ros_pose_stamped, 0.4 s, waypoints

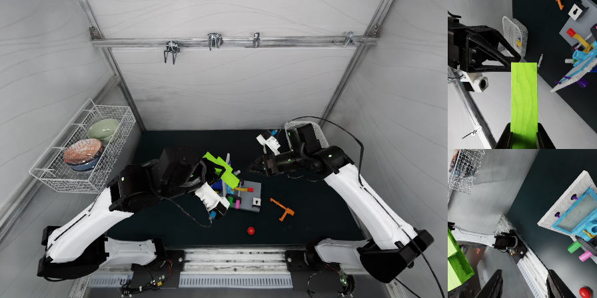R 216 -57 341, 11 86 -50, 48 -49 -73, 41. L 165 56 402, 56 -63 -54, -6 62 -78, 22. Camera -134 37 862, 65 1 -76, 0 -100 -1
right_pose: {position: {x: 0.2162, y: -0.0566, z: 0.3413}, orientation: {x: -0.845, y: -0.191, z: -0.170, w: 0.469}}
right_gripper: {position: 0.0409}
left_pose: {position: {x: 0.1646, y: 0.0556, z: 0.4023}, orientation: {x: -0.155, y: 0.865, z: -0.407, w: 0.250}}
left_gripper: {position: 0.0218}

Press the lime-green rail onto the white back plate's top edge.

right_pose: {position: {x: 0.2679, y: -0.0649, z: 0.2767}, orientation: {x: -0.850, y: 0.039, z: 0.016, w: 0.524}}
right_gripper: {position: 0.0415}
left_pose: {position: {x: 0.1837, y: 0.0546, z: 0.3929}, orientation: {x: -0.313, y: 0.837, z: -0.408, w: 0.189}}
left_gripper: {position: 0.0000}
